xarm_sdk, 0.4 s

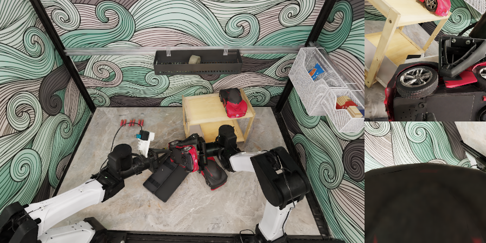R 275 -10 203, -20 98 -2, -54 -13 -83, 84. L 273 52 220, 56 -79 -22, -64 -59 49, 3. Camera -128 -43 859, 66 5 -75, 3 -100 -4
right.set_servo_cartesian([275.2, -9.8, 202.7, -91.5, 33.9, 10.6])
right.set_gripper_position(754)
left.set_servo_cartesian([273.1, 51.7, 219.9, 114.4, -57.2, 14.5])
left.set_gripper_position(31)

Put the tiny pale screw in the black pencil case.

right.set_servo_cartesian([265.1, -17.3, 247.3, -98.1, 18.7, 0.3])
right.set_gripper_position(612)
left.set_servo_cartesian([265.6, 73.6, 211.3, 122.2, -58.2, 8.2])
left.set_gripper_position(0)
